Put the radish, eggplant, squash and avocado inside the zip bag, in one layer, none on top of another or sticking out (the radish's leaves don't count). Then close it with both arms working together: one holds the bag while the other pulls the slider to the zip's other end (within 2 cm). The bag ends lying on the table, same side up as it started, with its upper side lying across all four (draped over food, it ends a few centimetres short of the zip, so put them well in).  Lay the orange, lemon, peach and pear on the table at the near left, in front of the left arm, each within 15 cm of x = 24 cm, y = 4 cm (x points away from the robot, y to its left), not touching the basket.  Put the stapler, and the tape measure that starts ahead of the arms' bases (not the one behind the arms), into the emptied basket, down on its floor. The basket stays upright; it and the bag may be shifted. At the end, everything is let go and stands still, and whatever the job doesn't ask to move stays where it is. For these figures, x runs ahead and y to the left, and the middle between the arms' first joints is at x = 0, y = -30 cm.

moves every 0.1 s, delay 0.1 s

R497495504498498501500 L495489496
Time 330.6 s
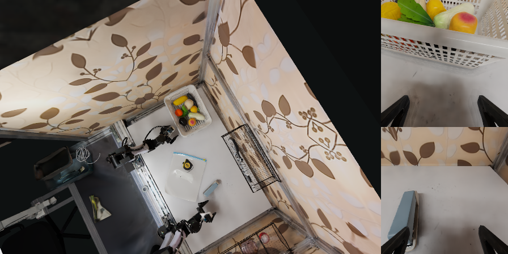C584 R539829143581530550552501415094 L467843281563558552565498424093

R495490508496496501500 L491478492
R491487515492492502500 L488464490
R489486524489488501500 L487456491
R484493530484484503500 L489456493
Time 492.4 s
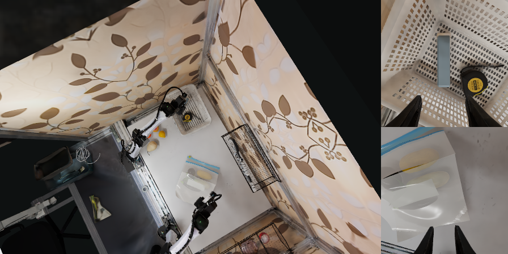C584 R523809162515597518576501435028 L479816323518594528582502442059

L496477496503500497500
L496478496503500497500
L497478496503500497500
L497481497503500498500
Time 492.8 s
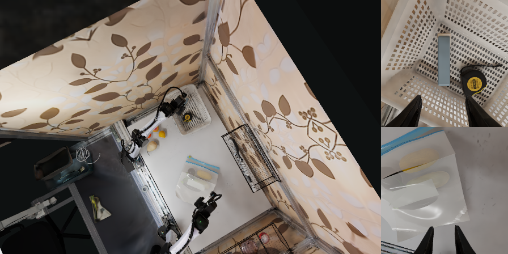C584 R523809162515597518576501435028 L479813322519594530582501442059

L498489497
hold
L499505500
L499506501
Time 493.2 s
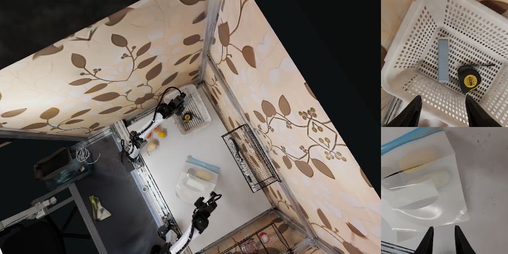C584 R523809162515597518576501435028 L479809321521593531581501442059

L499506502
L499505502
L499505501
L500505501
L500505501
L500505501
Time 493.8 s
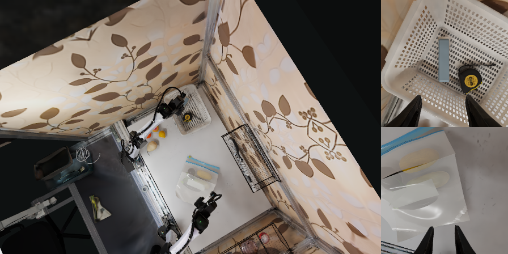C584 R523809162515597518576501435028 L478809321520593532582502442059

L500505501
L500505501
L500505500
L501504500
L501504500
L501502501
L501502501
L501502501
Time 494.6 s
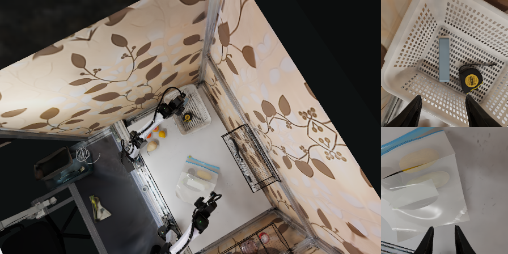C584 R523809162515597518576501435028 L478810321520593531582502442059

hold
hold
hold
hold
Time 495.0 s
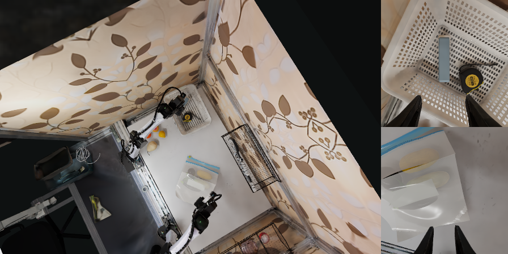C584 R523809162515597518576501435028 L478810321520593531582502442059

done
